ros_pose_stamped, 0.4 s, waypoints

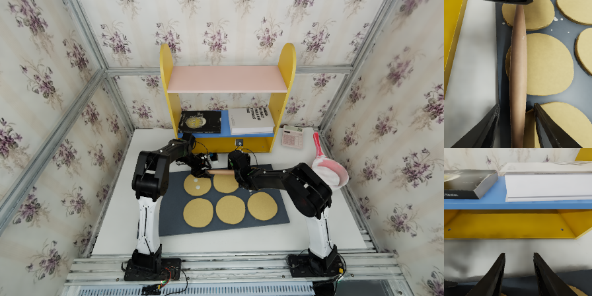R 470 -33 104, 92 2 -38, 1 -100 -1, 42. L 417 105 35, -1 -64 -77, -100 3 -1, 51. Camera -149 57 874, 65 -2 -76, -2 -100 1
right_pose: {position: {x: 0.4700, y: -0.0331, z: 0.1037}, orientation: {x: -0.831, y: -0.003, z: -0.556, w: 0.009}}
right_gripper: {position: 0.0422}
left_pose: {position: {x: 0.4167, y: 0.1050, z: 0.0354}, orientation: {x: 0.655, y: -0.675, z: 0.239, w: 0.242}}
left_gripper: {position: 0.0510}

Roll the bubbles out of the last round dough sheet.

right_pose: {position: {x: 0.4691, y: -0.0334, z: 0.1017}, orientation: {x: -0.832, y: -0.004, z: -0.555, w: 0.007}}
right_gripper: {position: 0.0417}
left_pose: {position: {x: 0.4159, y: 0.1038, z: 0.0369}, orientation: {x: 0.654, y: -0.675, z: 0.238, w: 0.245}}
left_gripper: {position: 0.0524}
